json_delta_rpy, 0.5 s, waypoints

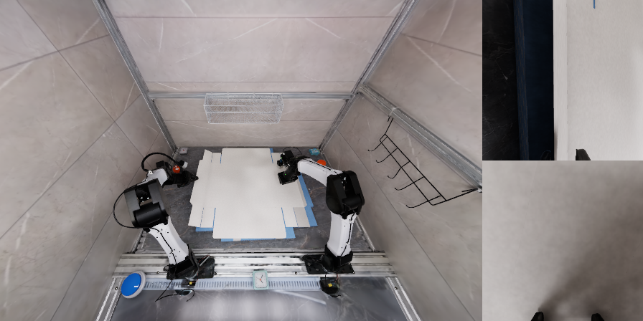R 419 -192 33, 16 4 -99, 25 -97 0, 35. L 424 349 80, 41 -65 -64, -1 -71 71, 15. Camera -42 90 799, 64 -2 -77, -3 -100 0

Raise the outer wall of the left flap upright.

{"right": {"position": {"x": -2.7, "y": -0.7, "z": -9.2}, "rotation": {"roll": -0.3, "pitch": 0.9, "yaw": 0.0}, "grip": 0.37}, "left": {"grip": 0.00}}
